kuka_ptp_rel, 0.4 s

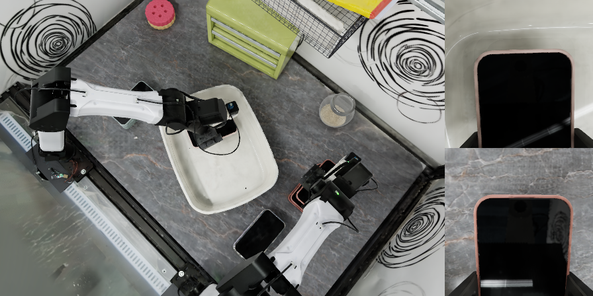R joints -5 113 85 -41 -2 -5, 454 -339 75, 36 0 -93, 1 -100 0, 74. L joints -40 118 86 -38 -5 -16, 364 13 44, 31 -15 -94, -40 -92 1, 75. Camera 187 -200 902, 18 17 -97, 68 -73 0

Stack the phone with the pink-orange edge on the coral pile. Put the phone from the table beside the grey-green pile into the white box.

R: PTP_REL {A1 0.08, A2 0.12, A3 -0.50, A4 0.53, A5 0.07, A6 0.06}
R: GRIP(61.6)
L: PTP_REL {A1 0.13, A2 0.16, A3 -0.27, A4 0.44, A5 0.04, A6 0.12}
L: GRIP(62.2)
